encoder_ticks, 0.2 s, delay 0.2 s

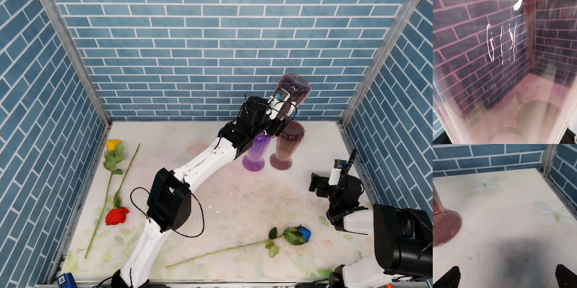R joints -10 89 22 42 -1 0, 380 -367 85, 89 -13 -44, -15 -99 -1, 93. L joints -42 134 128 -6 0 11, 510 -160 309, 72 -66 -20, -69 -70 -19, 81. Camera -119 58 893, 64 -1 -77, -1 -100 0
1938,3059,2296,2520,2033,2050,93,1568,3569,3504,1983,2048,2171,81

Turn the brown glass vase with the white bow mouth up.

1938,3059,2296,2520,2033,2050,93,1575,3522,3483,2008,2048,2175,60
